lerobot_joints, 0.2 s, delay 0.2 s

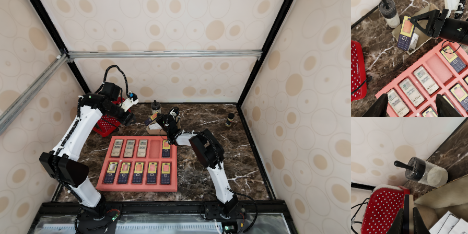R joints 36 128 79 36 9 68, 517 39 130, 87 44 -22, 0 -45 -89, 14. L joints -14 100 110 -74 12 22, 379 172 271, 38 -30 -87, -64 -77 -1, 64. Camera -129 -55 885, 64 -1 -77, -1 -100 0
{"right_j1.pos": 36.4, "right_j2.pos": 127.6, "right_j3.pos": 78.8, "right_j4.pos": 36.1, "right_j5.pos": 8.7, "right_j6.pos": 67.7, "right_grip.pos": 15, "left_j1.pos": -13.9, "left_j2.pos": 99.8, "left_j3.pos": 110.4, "left_j4.pos": -73.9, "left_j5.pos": 11.7, "left_j6.pos": 22.1, "left_grip.pos": 68}

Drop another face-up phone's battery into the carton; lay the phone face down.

{"right_j1.pos": 36.3, "right_j2.pos": 127.9, "right_j3.pos": 78.3, "right_j4.pos": 35.5, "right_j5.pos": 9.3, "right_j6.pos": 78.1, "right_grip.pos": 0, "left_j1.pos": -13.9, "left_j2.pos": 99.8, "left_j3.pos": 110.4, "left_j4.pos": -73.9, "left_j5.pos": 11.7, "left_j6.pos": 22.1, "left_grip.pos": 68}
